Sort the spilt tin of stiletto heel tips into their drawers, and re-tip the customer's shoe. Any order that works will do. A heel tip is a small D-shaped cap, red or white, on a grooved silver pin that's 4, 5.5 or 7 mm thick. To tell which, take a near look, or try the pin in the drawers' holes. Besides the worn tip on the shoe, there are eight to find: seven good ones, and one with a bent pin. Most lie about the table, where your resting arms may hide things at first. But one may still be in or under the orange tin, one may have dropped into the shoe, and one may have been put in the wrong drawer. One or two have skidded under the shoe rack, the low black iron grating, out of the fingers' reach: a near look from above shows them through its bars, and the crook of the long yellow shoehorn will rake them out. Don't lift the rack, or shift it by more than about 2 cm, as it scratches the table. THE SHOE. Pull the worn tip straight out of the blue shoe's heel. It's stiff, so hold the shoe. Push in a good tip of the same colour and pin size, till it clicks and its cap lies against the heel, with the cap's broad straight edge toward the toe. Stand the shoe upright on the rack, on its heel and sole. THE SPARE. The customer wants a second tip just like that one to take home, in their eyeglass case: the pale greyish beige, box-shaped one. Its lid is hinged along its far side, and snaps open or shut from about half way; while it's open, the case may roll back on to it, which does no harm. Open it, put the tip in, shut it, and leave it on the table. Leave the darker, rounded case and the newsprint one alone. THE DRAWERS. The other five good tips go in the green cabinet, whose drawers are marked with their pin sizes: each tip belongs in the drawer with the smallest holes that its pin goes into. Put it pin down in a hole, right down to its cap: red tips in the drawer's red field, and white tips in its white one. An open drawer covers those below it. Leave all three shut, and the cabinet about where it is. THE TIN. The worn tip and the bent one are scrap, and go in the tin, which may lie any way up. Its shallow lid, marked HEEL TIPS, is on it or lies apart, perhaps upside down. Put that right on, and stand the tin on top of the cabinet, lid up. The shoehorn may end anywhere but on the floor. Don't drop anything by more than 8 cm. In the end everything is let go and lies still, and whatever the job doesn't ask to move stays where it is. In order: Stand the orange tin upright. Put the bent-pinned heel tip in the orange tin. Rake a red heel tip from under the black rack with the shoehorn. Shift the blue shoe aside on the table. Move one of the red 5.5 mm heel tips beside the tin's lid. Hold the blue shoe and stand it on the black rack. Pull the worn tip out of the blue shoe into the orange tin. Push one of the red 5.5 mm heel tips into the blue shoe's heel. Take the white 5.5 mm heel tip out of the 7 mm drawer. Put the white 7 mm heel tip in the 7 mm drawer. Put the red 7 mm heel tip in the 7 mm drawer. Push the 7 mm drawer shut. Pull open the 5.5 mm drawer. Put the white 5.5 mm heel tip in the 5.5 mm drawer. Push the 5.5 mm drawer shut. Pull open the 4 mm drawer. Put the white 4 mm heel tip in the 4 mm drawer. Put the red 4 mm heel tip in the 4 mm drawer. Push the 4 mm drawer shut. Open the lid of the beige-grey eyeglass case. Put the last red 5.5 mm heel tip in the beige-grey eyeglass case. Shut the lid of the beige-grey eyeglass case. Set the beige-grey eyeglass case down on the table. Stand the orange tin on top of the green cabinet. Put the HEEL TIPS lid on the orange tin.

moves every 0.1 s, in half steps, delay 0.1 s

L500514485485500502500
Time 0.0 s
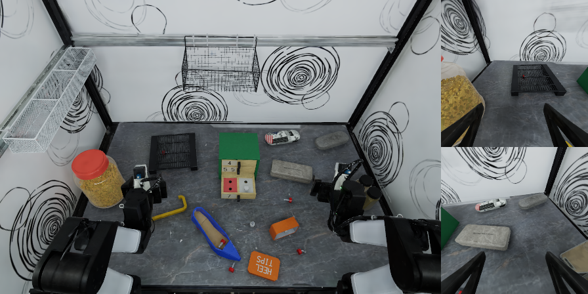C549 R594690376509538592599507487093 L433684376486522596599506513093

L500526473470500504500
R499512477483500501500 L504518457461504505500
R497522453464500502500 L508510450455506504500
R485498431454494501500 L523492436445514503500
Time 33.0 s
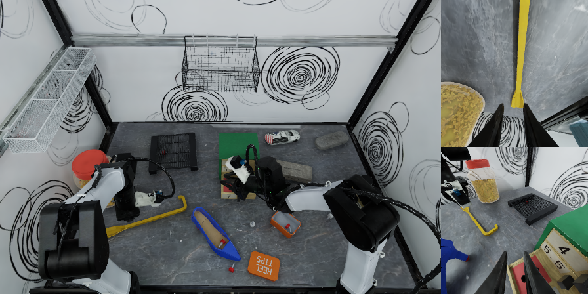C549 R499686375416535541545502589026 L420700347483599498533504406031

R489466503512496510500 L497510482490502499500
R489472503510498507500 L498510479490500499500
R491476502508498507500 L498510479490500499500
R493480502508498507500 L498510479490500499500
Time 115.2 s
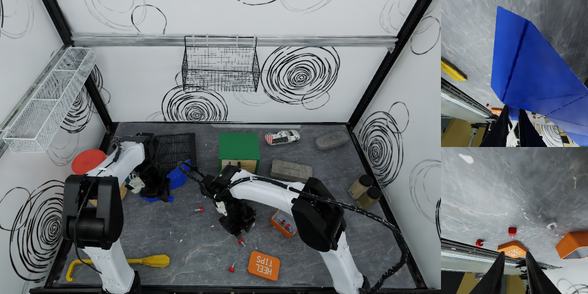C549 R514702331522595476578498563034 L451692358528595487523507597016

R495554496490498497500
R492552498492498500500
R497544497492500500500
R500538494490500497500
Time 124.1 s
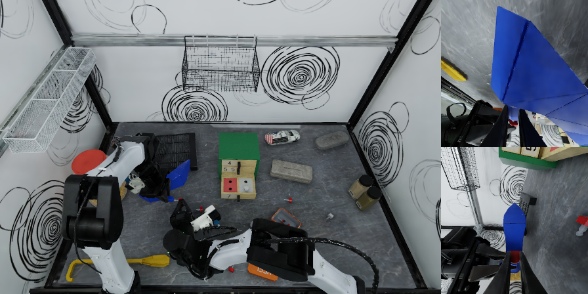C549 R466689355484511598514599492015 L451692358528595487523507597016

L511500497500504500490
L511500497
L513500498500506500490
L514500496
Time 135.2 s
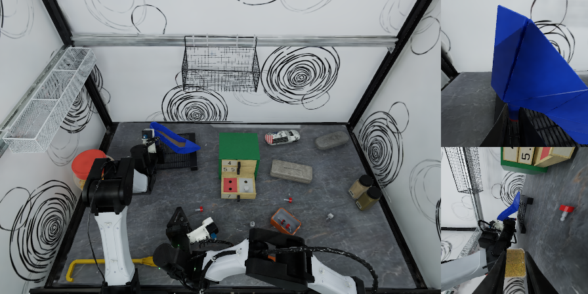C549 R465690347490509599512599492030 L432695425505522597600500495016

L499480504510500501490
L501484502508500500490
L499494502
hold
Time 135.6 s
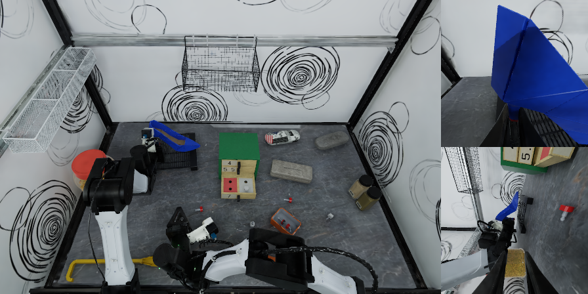C549 R465690347490509599512599492030 L432692426505517598600501495016

L500504500
L501506498
L501504498
L501504498
L500504500
L501504498
L501504498
L501504498
L501504498
L500514500
L500522500502500501490
L502532501
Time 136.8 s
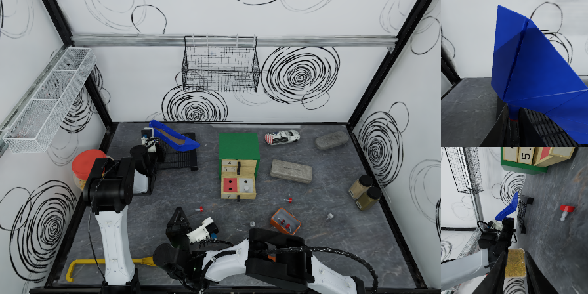C549 R465690347490509599512599492030 L432692426505516599600501495016

L500536500
L500524500502500501490
L501510502
hold
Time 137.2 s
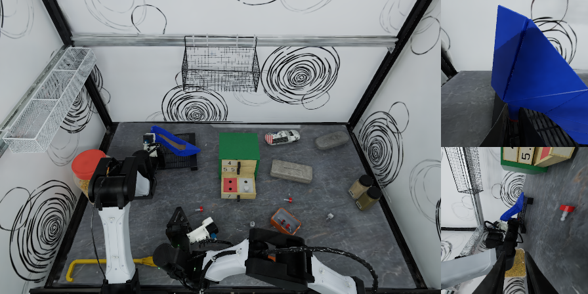C549 R465690347490509599512599492030 L432700426505518598600500495016

hold
hold
hold
hold
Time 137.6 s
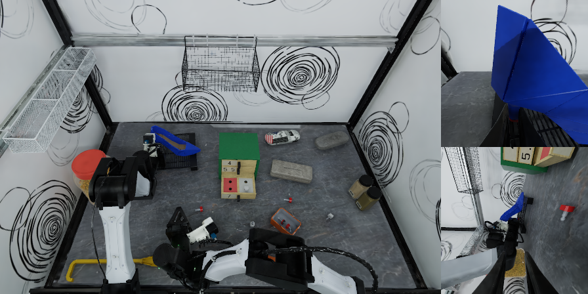C549 R465690347490509599512599492030 L432700426505517598600500495016

hold
hold
hold
hold
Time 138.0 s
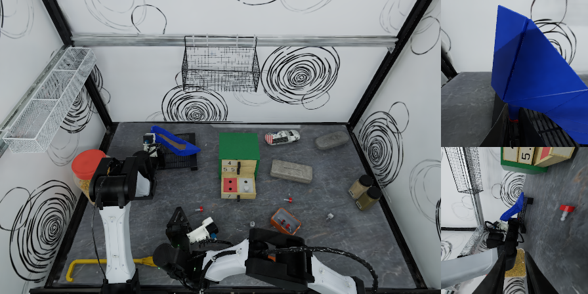C549 R465690347490509599512599492030 L432699426505516599600500495016

R527510506491490460500
R555522512484482420500
R596520520474474388500
R623496528470470376500
R637478532464468381500 L498502499498500499521
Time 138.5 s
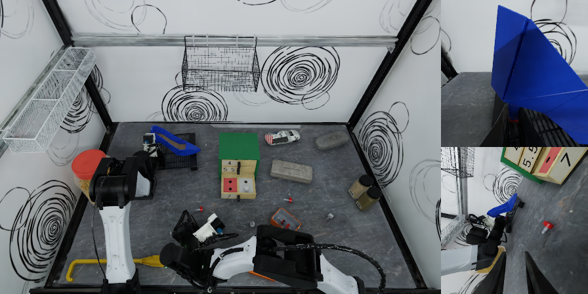C549 R473695347487522597547587487030 L432699426505516599600501495016

R640480529459464384500 L498502499498500499521
R640496520452458388500 L500502500498500499517
R644510515445454390500 L501504498
R644516515442452400500 L501504498
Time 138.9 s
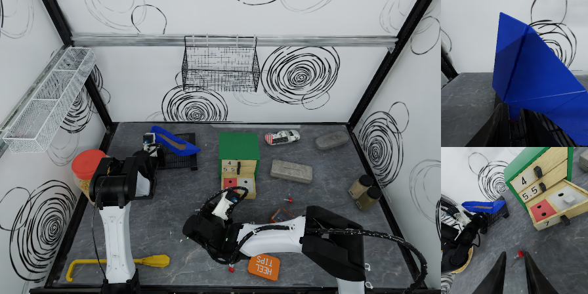C549 R495689355492549587588544484030 L432699426505516599600501495035

R639514516439448409500 L501504498
R628514525444454429500 L502492471500502500500
R614512538449460446500 L502480444504502499500
R581510543468476468500 L499484425502502501500
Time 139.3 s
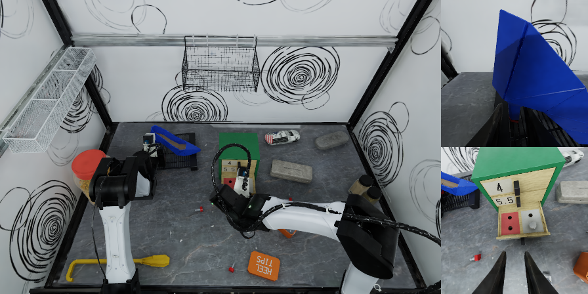C549 R513690362500570571599509492030 L432700425505517598600500495035

R552506544485490487500 L495472426502500501500
R524502524495496494500 L495466455
R505498510 L496468478506502500500
R499496504 L500470494508502500500
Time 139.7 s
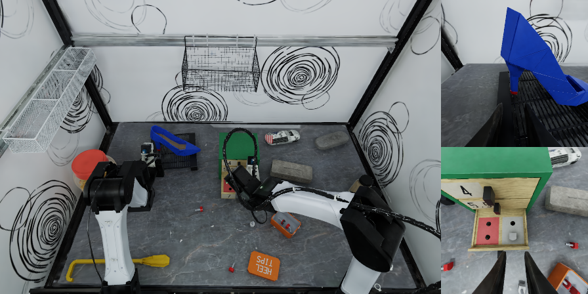C549 R523692368504577563600499495030 L431701415504520598600500496035

R499492504 L500478494
R501492504 L502480494
R501490504 L502482494
R501492504 L502482494
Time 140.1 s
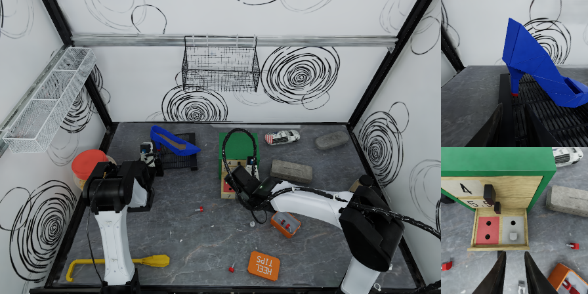C549 R523693368504577563600498496030 L431700414504519598600501496035

R499492502 L501484496
R499494502 L501490498
R499494502
R499494502 L501504498
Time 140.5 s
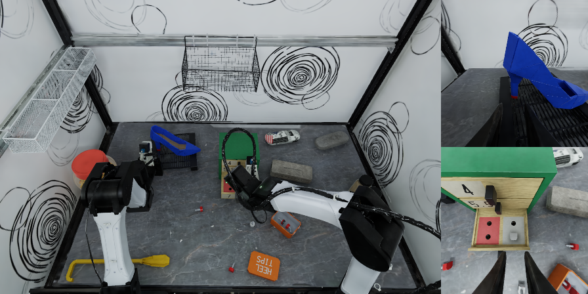C549 R522692369504577563600498496030 L431697414505516599600501495035

R500496500 L501504498
R500496500
R500496500
R500496500
hold
R500496500
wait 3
R493510517505498506500
R487524531506496508500
R490540535505498506500
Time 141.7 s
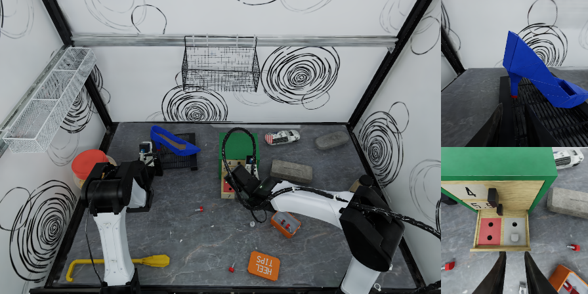C549 R521691370502576565600500497030 L431697414505517598600501495035

R500562529
R508576517493498494500
R512578510492498493500
R513566504492500493500
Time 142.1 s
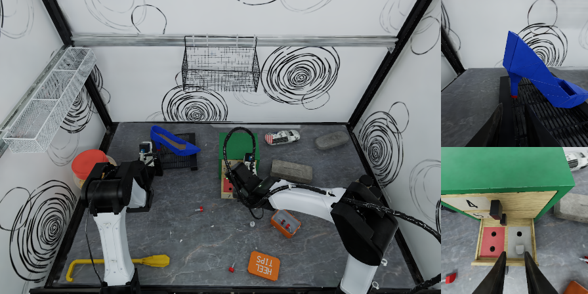C549 R520695375499574567600504497030 L431697414505517598600501495035

R513558500492500491500
R512550495492500491500
R512546493492500491500
R512542493492500493500
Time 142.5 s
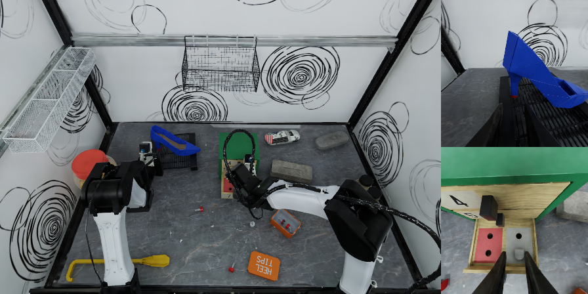C549 R520698376500575567600503497030 L431697414505517598600501495035

R512542493492500493500
R512542493492500491500
R512538493493500494500
R508524494495500494500
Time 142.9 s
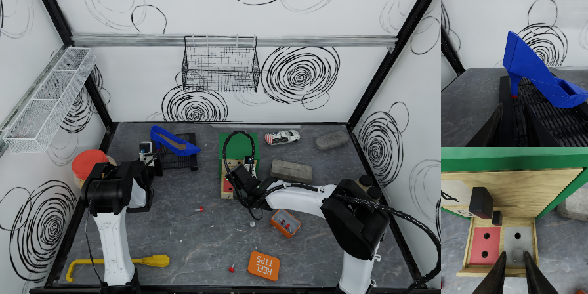C549 R521701376501576565600501497030 L431697414505517598600501495035

R505506497
R500500500
hold
R500502500500500500494
R500500500500500500494
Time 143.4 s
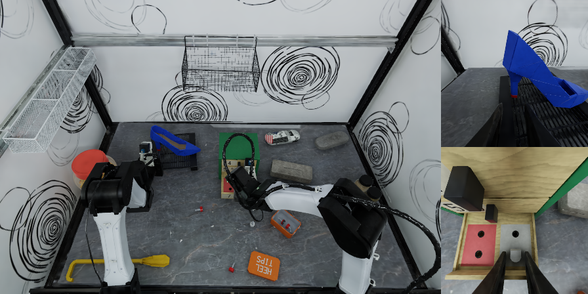C549 R522703375502577564600500497029 L431697414505517598600501495035

R501500498500500500488
R501500498500500500488
R501500498500500500489
R501502498500500500491
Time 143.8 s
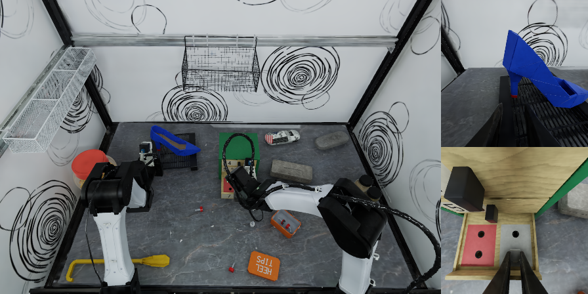C549 R522703375502577564600500497015 L431697414505517598600501495035

R501500498500500500492
R501500498500500500492
R501502498498500499504
hold
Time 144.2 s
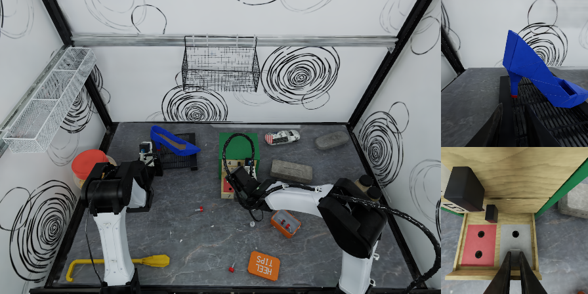C549 R522703375502577564600500497014 L431697414505517598600501495035

R503494497
R506488495497500497500
R506480495
R506472495
R502462499
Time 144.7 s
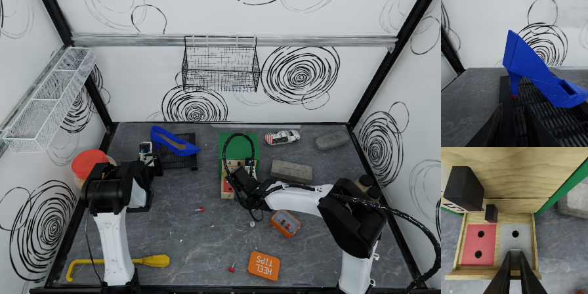C549 R522703375502577564600499497015 L431697414505517598600501495035

R499454502502500501500
R498456501
R499458502
R499460502
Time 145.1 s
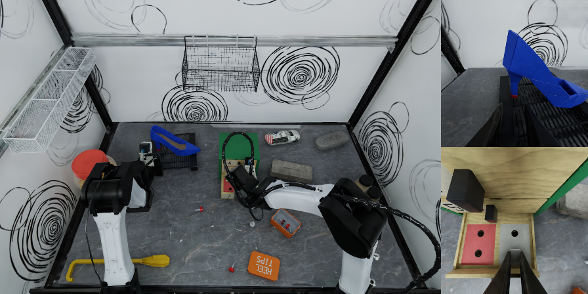C549 R522702375503578563600499497015 L431697414505517598600501495035

R499460502
R499460502
R499460502
R497464503
R497474503
R498472506
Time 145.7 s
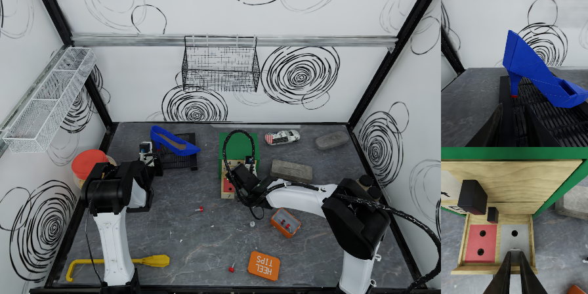C549 R522700375502578562600500497015 L431697414505517598600501495035

R498472506
R500474506506502502500
R500474506506502502500
R498474506506502502500
R500474506506502502500
R498474506506502502500
R498474506506502500500
R500472506506502500500
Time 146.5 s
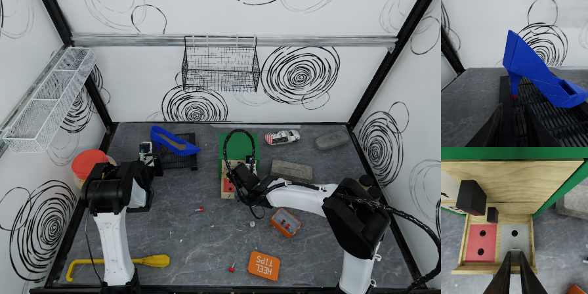C549 R522700375502579562600500497015 L431697414505517598600501495035

R495472511514502502500
R490472514520502504500
R490476512522502504500
R493482510524502503500
R493486510526502503500
R493490510526502503500
R494500505523502500500
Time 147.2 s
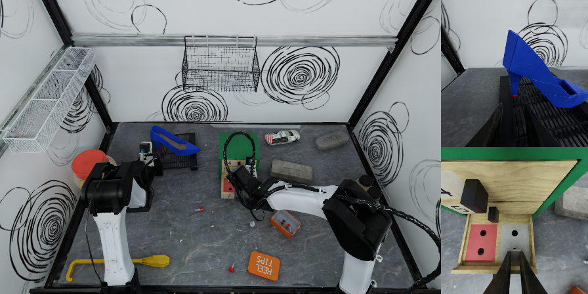C549 R522700375502576565600500498015 L431697414505517598600501495035

R498508499519502499500
R498508501515502500500
R498508501510502501500
R500502500506502500500
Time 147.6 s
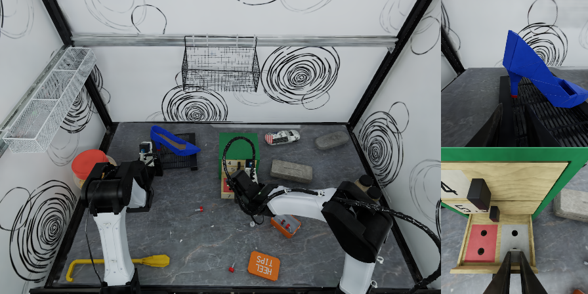C549 R522700374502572570600499497015 L431697414505517598600501495035

R503496497505502497500
R500484500506502500500
R499474502508502502500
R499474502508502500500
R499476502508502500500
R499476502508502500500
R499474504508502500500
R499476502508502500500
R499476502508502500500
R499476502508502500500
R499476504508502500500
R499476504508502500500
R499476504508502500500
R499476502508502500500
R499476502508502500500
R499476504508502500500
R500490500498500501500
R503506497485500500500
R501506504485500502500
R500508515487502500500
R499518510491502502500
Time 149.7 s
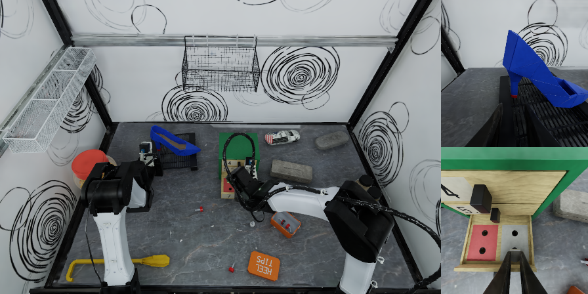C549 R522698375502574567600499498015 L431697414505517598600501495035

R500534506491502502500
R503536497490500499500
R501528496488500499500
R496516501491500502500
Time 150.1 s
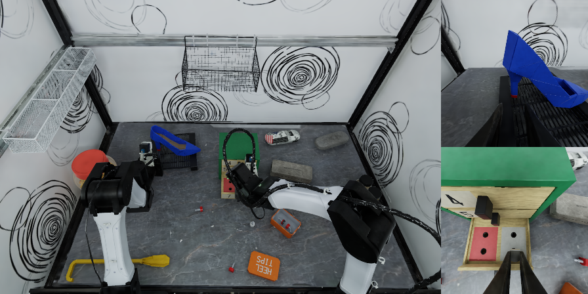C549 R523697375504576565600497497015 L431697414505517598600501495035

R490504507496500507500
R490508507498500508500
R490514507498500508500
R490520507496500507500
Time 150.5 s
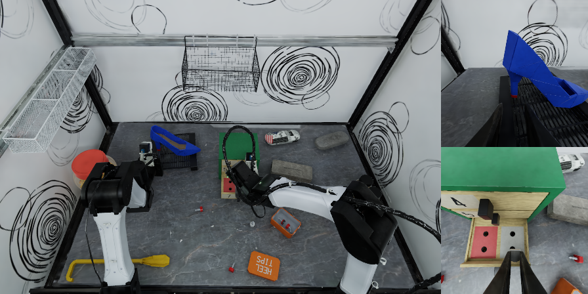C549 R523694375504576565600497497015 L431697414505517598600501495035

R490524507496500507500
R490526507496500507500
R490526507496500507500
R490524507498500506500
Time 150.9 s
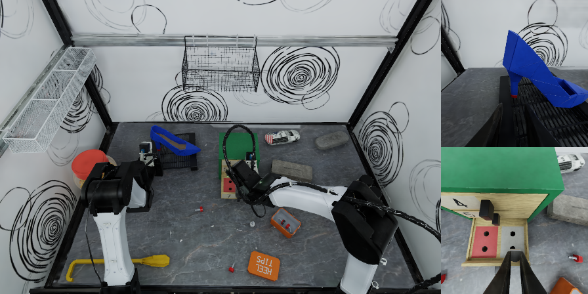C549 R523694375503576565600498497015 L431697414505517598600501495035

R492524506
R495524503
R500520500
R502514499
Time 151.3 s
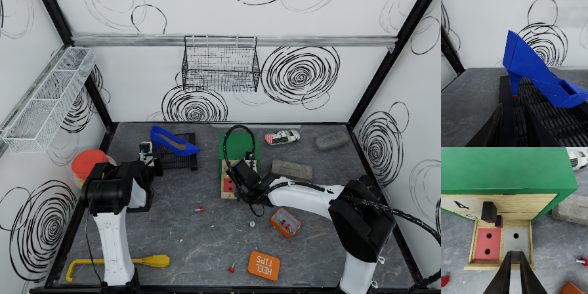C549 R522695376501576565600500497015 L431697414505517598600501495035

R505508497
R505506497
R506506495
R506506495
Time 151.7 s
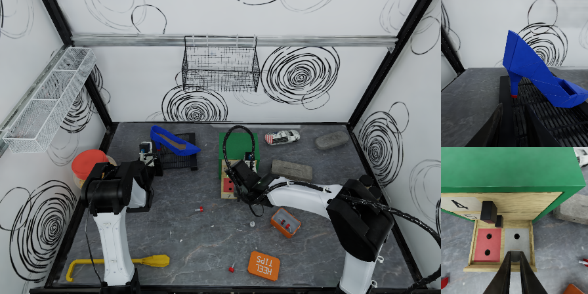C549 R521696376501576565600501497015 L431697414505517598600501495035

R506506495
R503504497
hold
hold
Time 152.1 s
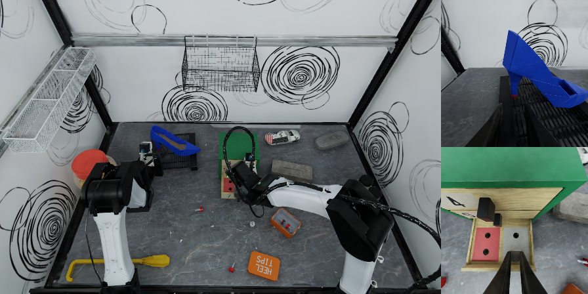C549 R522697376502576564600500497015 L431697414505517598600501495035

hold
R516490480487500496500
R530478461475500493500
R521442429454506507500
R507404404440512526500
R467394386432522540500
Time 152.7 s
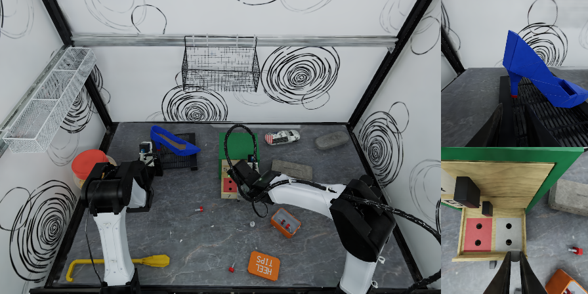C549 R525696371504585553600498495015 L431697414505517598600501495035

R441408366424528546500
R420448360417534540500
R410482353411536532500
R400518358408538521500
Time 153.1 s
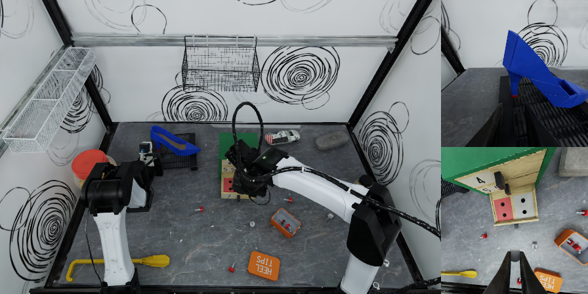C549 R515680358488596527596518479015 L431697414505517598600501495035

R398534366410538515500
R398544385420536510500
R402548400431532507500
R414554423446524505500
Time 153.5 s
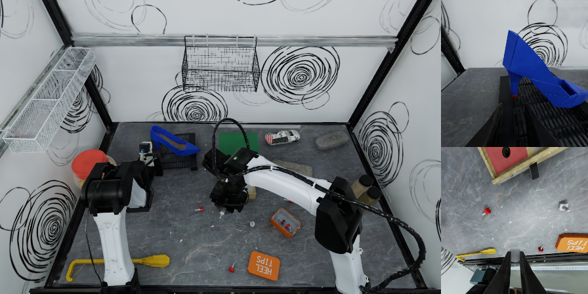C549 R498689343482598491590513457015 L431697414505517598600501495035

R424560440460518503500
R441558460474512503500
R447554474484506504500
R461544484490502505500
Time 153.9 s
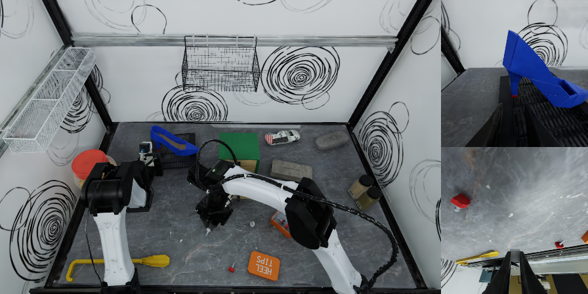C549 R488702336482595475585502448015 L431697414505517598600501495035

R470540489494500505500
R483528489495498503500
R494524484494498500500
R502514480492498498500
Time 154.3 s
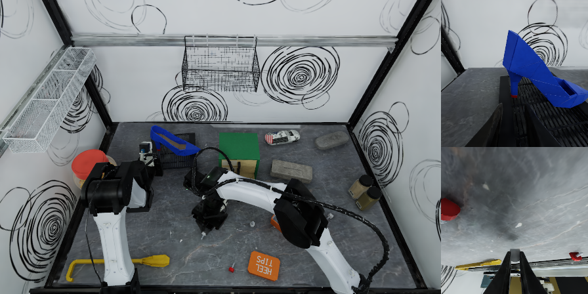C549 R484709336481595474585503447015 L431697414505517598600501495035

R502510478492498498500
R502504480492498498500
R502502480492496498500
R502502480492496498500
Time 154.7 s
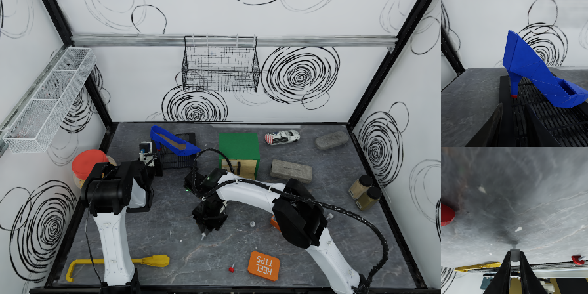C549 R484710336481595474584503446015 L431697414505517598600501495035

R502502480492496498500
R501500482492496498500
R503498484494498498500
R503498490
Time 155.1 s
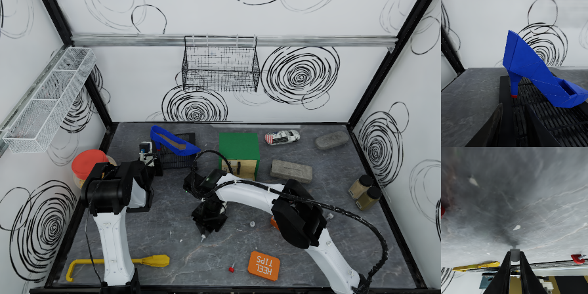C549 R484710334481594471585501447015 L431697414505517598600501495035

R501498496
hold
hold
hold
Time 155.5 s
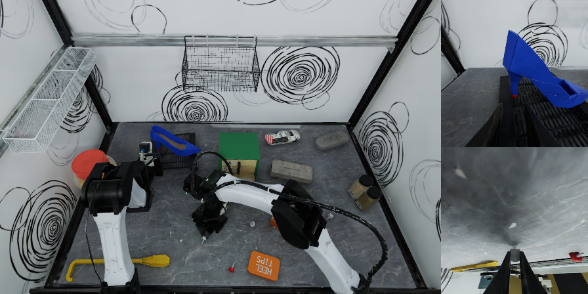C549 R485710333482594470585499447015 L431697414505517598600501495035

hold
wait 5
R499498504502500501520
R499498504502500501520
R499498504502500501513
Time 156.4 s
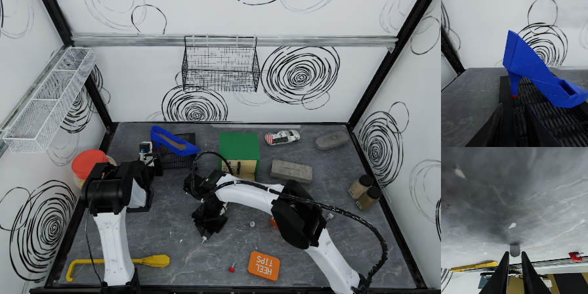C549 R485710333482594470585499447033 L431697414505517598600501495035

hold
hold
hold
R511470497501492498500
R523442492500484494500
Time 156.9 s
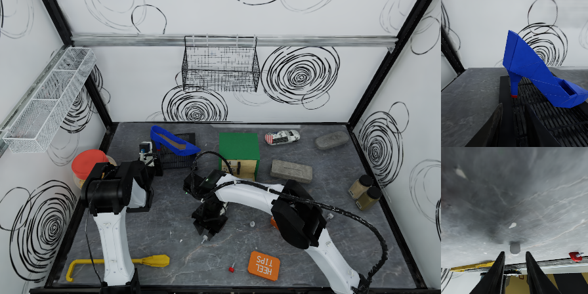C549 R485710333482594470585500448033 L431697414505517598600501495035

R543418502512452501500
R561404512524424509500
R588410520533394514500
R602410530541376518500
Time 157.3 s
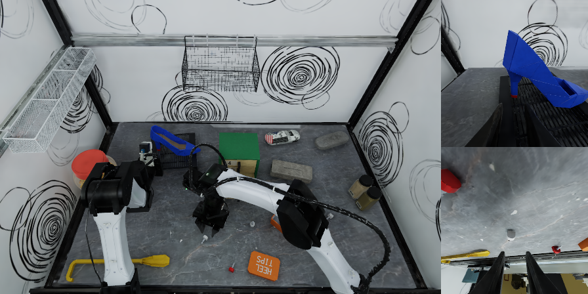C549 R488702333486595472595504469033 L431697414505517598600501495035

R614430531540368512500
R618450531538366507500
R615468528534364499500
R614474525530362496500
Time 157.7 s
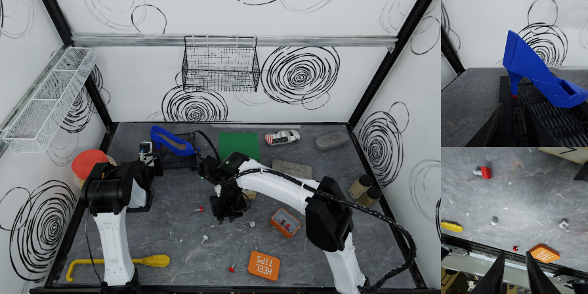C549 R503692338492598483594513530033 L431697414505517598600501495035

R609480528526362495500
R606482529525364493500
R593496531521378494500
R582508532519392493500
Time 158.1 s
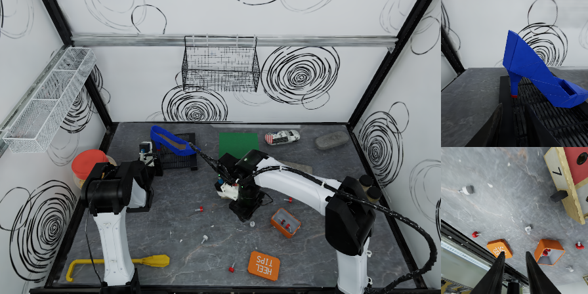C549 R519690341503600492557505582033 L431697414505517598600501495035

R559526519510428493500
R542538506504460495500
R521524500502480499500
R510510501502490501500
